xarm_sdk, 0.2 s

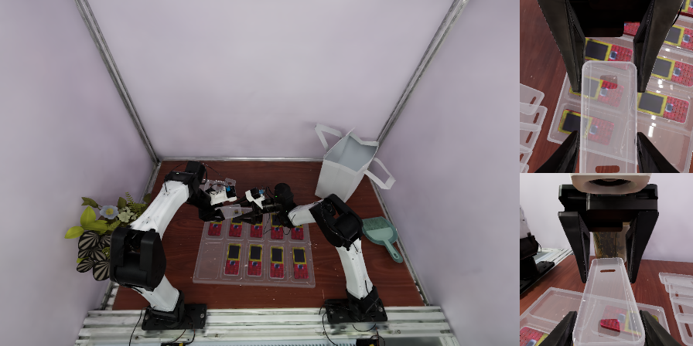R 321 103 150, -18 98 -1, 98 18 -3, 56. L 311 164 165, 7 -51 -86, -98 -17 2, 52. Camera -127 56 903, 65 -5 -76, -4 -100 3
right.set_servo_cartesian([321.4, 103.2, 150.3, -114.5, -88.4, 34.8])
right.set_gripper_position(503)
left.set_servo_cartesian([311.0, 164.5, 164.9, 178.8, -31.0, -79.3])
left.set_gripper_position(470)

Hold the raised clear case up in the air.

right.set_servo_cartesian([321.5, 103.4, 150.1, -113.8, -88.5, 34.1])
right.set_gripper_position(135)
left.set_servo_cartesian([311.1, 164.7, 164.8, 178.8, -31.0, -79.3])
left.set_gripper_position(448)
